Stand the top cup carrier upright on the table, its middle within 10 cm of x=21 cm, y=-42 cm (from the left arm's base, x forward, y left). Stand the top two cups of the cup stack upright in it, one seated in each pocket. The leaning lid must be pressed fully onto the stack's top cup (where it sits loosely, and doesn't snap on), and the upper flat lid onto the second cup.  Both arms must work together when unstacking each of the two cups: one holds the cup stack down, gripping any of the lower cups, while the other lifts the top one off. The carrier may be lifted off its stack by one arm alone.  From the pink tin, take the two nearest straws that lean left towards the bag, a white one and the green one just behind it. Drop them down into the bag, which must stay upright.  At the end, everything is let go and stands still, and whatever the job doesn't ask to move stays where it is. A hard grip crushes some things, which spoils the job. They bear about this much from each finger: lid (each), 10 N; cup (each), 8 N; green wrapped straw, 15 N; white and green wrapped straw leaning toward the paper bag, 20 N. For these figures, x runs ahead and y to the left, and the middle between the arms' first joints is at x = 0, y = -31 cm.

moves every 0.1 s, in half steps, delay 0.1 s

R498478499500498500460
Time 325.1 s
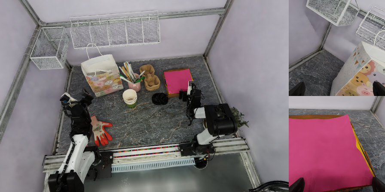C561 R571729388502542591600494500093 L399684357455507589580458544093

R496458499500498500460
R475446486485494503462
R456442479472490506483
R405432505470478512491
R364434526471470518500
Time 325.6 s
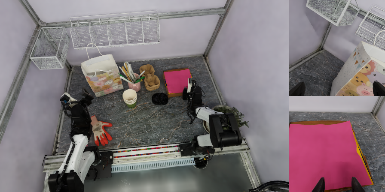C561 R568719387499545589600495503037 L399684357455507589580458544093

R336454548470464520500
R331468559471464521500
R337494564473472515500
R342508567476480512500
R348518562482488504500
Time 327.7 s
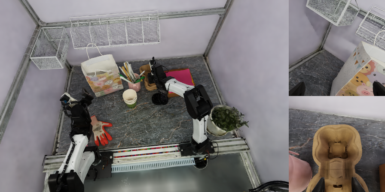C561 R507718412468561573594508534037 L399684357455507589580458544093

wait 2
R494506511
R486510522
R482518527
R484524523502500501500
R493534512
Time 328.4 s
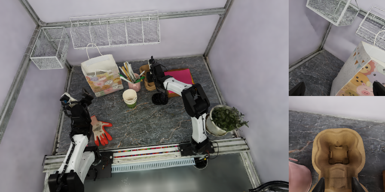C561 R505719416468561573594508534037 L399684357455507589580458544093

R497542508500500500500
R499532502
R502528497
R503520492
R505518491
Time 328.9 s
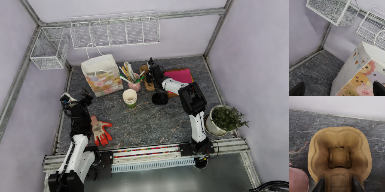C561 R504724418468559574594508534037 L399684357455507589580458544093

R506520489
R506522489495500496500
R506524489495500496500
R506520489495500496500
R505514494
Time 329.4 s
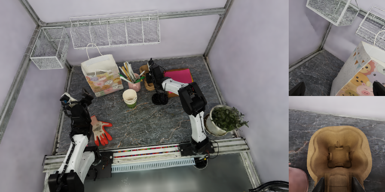C561 R504725418468560574594508534037 L399684357455507589580458544093

R502506497
hold
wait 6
R501502498498500499490
R501502498498500499490
R500502500498498499494
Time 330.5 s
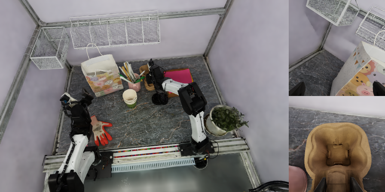C561 R504726417469560573594508533031 L399684357455507589580458544093

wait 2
R497502498
R497474500502498501506
R496448505503498502500
R503438500500498500500
R506430495497498498500
R514408498
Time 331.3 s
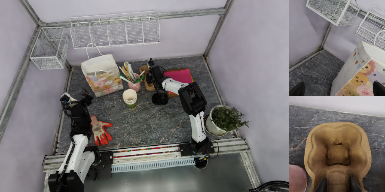C561 R505725417470563572594507533031 L399684357455507589580458544093

R522386502502496501500
R530364513509498505500
R537350521515500507500
R545356507522506504500
R549366490524512501500
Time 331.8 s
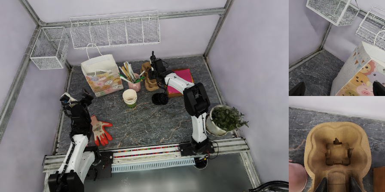C561 R510714418472566569594506532030 L399684357455507589580458544093

R546390444527502501500 L513514500499506502500
R544414407528490499500 L527526501500512503500
R537444380527478501500 L565536510504540508500
R523450379529470505500 L600530521512568514500
R500452379529458512500 L618526523515588519500
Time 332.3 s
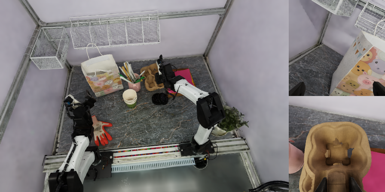C561 R521707401473564572594501534030 L404692357462510592583460538093

R484454377529450515500 L630522522516602522500
R474462371527444518500 L621512513519602527500
R470470363524440518500 L618502508524604531500
R466484365519438517500 L613498501528604532500
R464492366518436516500 L608492495536604533500
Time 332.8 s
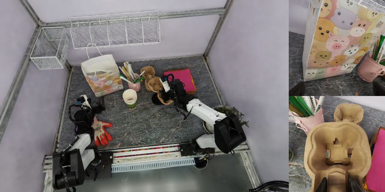C561 R524710373452559564581503558030 L422706362514513598594467490093

R460510363512432514500 L603498484540602531500
R459524354509426512500 L600500479542602530500
R460544368504430508500 L595498475548600527500
R464562383499434504500 L592504470550600524500
R471560420500446503500 L584518469544594519500
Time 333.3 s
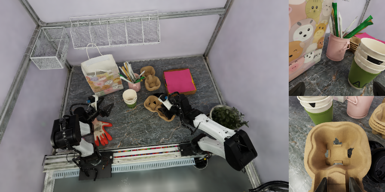C561 R520722346430560540554507584030 L439716361565509575575479437093

R475548448504454505500 L580532468537590514500
R475526480510470510500 L571520489531570512500
R476512502515482514500 L562514508521550509500
R481502505515488514500 L549508505512530504500
R488504503510492510500 L538510497504520501500
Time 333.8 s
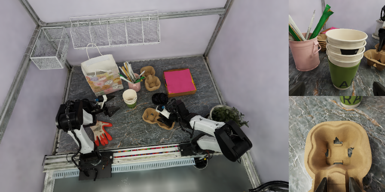C561 R518735338426563522537511592030 L452719361590504542542499409093

R494504498505494506500 L523512490498512499500
R498504496 L513506493498508499500
R502504494 L506500495
R503504492 L505500496
R503504492 L505500496
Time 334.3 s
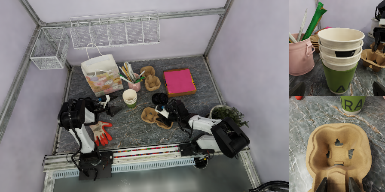C561 R517735338423560522534510593029 L455721361592504538538499408093

R503504492 L505500496
R503504492 L505500496
R503504492
R502504494
R502504494
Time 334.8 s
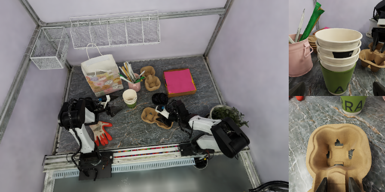C561 R517735338422559522534509594029 L456721360593504536536499407093

R502504494
R504504495
R504504495
R502504497
R502504497
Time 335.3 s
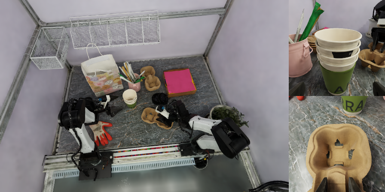C561 R517735338422559522533509594029 L456721360593504536536499407093

R501504498
R501502498498502499514
R500502500498502499508
hold
R501500506
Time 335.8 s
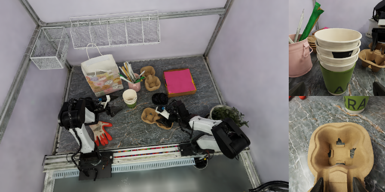C561 R517736337422559520532510594039 L456721360593504536536499407093

R499500504
R501500506
R501500506
R499478507503502500500 L511508511
R497458510 L523514520
R506446499495504491500 L540518531500494500500
R509434492485506483500 L545514537500488500500
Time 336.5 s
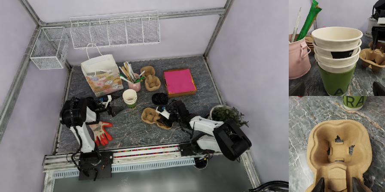C561 R519735337425563521535511593037 L459723361594504534534499406093

R487396513489508481540 L549508538500488500500
R470372530492508478540 L551506539500488500500
R442356552497508478537 L541500529500492500500
R427354565500508477517 L529500518500494500500
R413376570500506477509 L509498512498494499500
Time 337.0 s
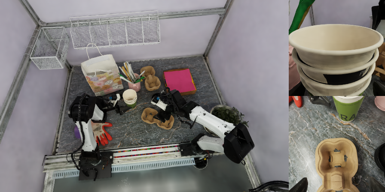C561 R513714342436574520540511591088 L470725365594504533533500406093

R407390575502508478500 L500498510498492499500
R394416578505506484500 L495500509498492499500
R383432579509506489500 L495500509498494499500
R389462568510502497500 L497500508497494500500
R399482559511500506500 L497500508497494500500
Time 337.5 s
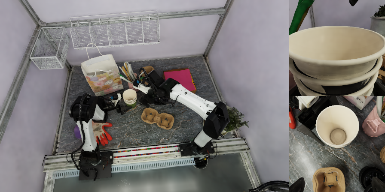C561 R492699357449583521543504590092 L471725366594504534534501406093

R435492535508500509500 L496500505
R454488523507498511500 L498498503
R464470517509498515500 L499498502498498499483
R465462516512496517500 L498498499498500499483
R465460516512496517500 L498498499498500499490
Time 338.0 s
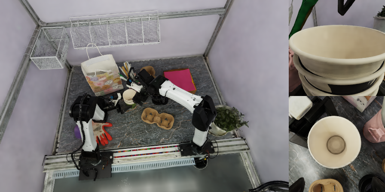C561 R486704361453586520544503590092 L471725367593504536536500407082

R465460516512496517500
R465460516512496517500
R465460516511496519500
R466462514511496516500
R474470510507498513500
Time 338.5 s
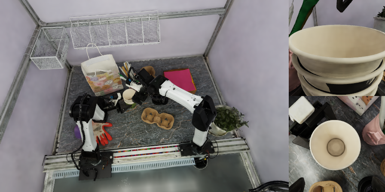C561 R484702362451584522544502590092 L471725367593504536536499407077

R482482504504498508500
R492496501
hold
hold
hold
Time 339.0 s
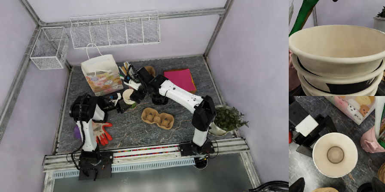C561 R482699363447581524543501590092 L471725367593504536536499407077

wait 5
R497526498497500498500 L501500498
R492550497495500496500 L501502498
R475552506498500499500
R460546512502502504500
R452540513503500502500
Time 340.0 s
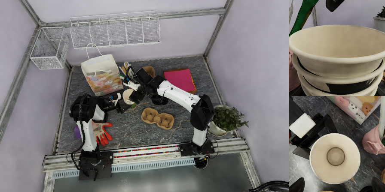C561 R479703364447582523543502590092 L471725366593504536536499407077

R455536513502502501500
R466522514
R474504518
R485492513
R491490508
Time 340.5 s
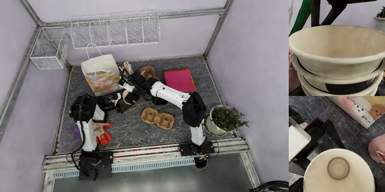C561 R472709366447582522542504591092 L471725366593504536536499407077

hold
hold
hold
hold
hold
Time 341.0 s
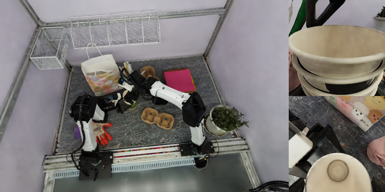C561 R471708366447581523543503590092 L471725366593504536536499407077

hold
hold
hold
hold
R500502500500498500494
R501500498500498500494
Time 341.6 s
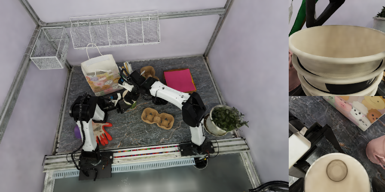C561 R472708367447582524543502590091 L471725366593504536536499407077

hold
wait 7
R500486500
R500470500
R510452490495498494500
R521442483490500487500
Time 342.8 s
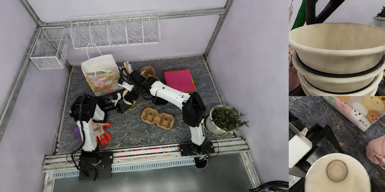C561 R471706367447582524543502590088 L471725366593504536536499407077

R526422480487500485500
R530412475485500483500
R527406481487504485500
R529406482490506487500
R543414477496512492500
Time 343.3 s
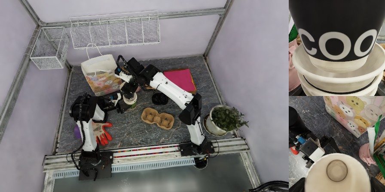C561 R471684367447581524543502590088 L471725366593504536536499407077

R559422470501516496500
R580466456498520496500
R589480447502520501500
R592496443505520509500
R578496454514522518500
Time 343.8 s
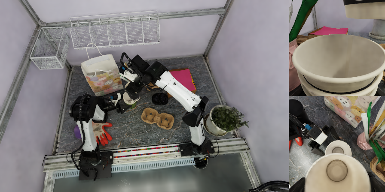C561 R482678360453585524548502588088 L471725366593504536536499407077

R565520465517522523500
R559544470517522523500
R555574472514522518500
R551588474512520514500
R534584486509516512500
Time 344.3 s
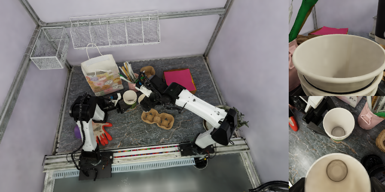C561 R499693347452582530555502583088 L471725366593504536536499407077

R521578496508514509500
R502556507508510509500
R496546512508508509500
R494530511508506509500
R495528509507506508500
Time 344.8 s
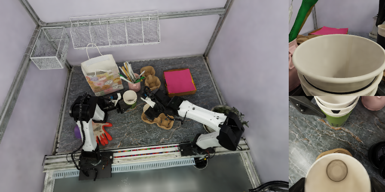C561 R504712343454583531558502581088 L471725366593504536536499407077

R498524509505506506500
R499522507504506505500
R501514506503506502500
R501508506502506501500
R504506505502506501500
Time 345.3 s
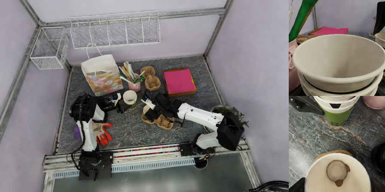C561 R504717344452581533558502581088 L471725366593504536536499407077

R505508504500506500500
R505506504500506500500
R506506502500506500500
R506506502500506500500
R506506502500506500500
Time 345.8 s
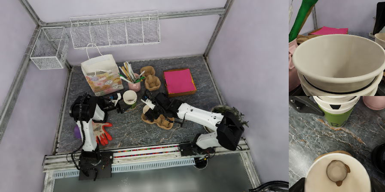C561 R504717344452581533558502581088 L471725366593504536536499407077

R507506501498506499500
R505500504
R503498502
R503498502
hold
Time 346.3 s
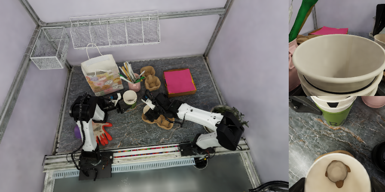C561 R504718344452581534560502580088 L471725366593504536536499407077

hold
R502498501501500498505
R502500501501500498505
R503498500
hold
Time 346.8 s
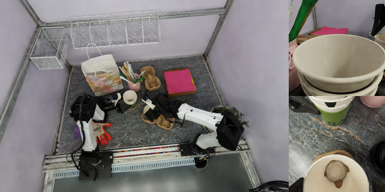C561 R505718344453581535561501579092 L471725366593504536536499407077

hold
R497498498
R496474499500498503500
R496450499502498504500
R498432496497492498500
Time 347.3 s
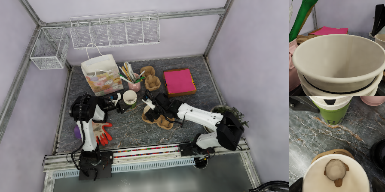C561 R505718344454582534561501579092 L471725366593504536536499407077

R500422490492484491500
R471406515495472494500
R442404539495464496500
R408436570499464502500
R390466584501468506500
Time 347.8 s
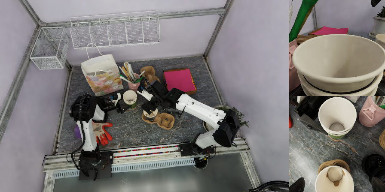C561 R497698350450581531553500585092 L471725366593504536536499407077

R403514564498474503500
R418538548499482502500
R452538523497488500500
R470524512498492503500
R479502507501494506500
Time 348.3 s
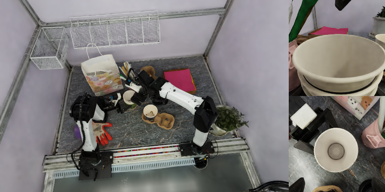C561 R483702361450583524544501590092 L471725366593504536536499407077

R481492505501494508500
R481492505501494506500
R484494505501496506500
R484494505501496506500
R488498503499496504500
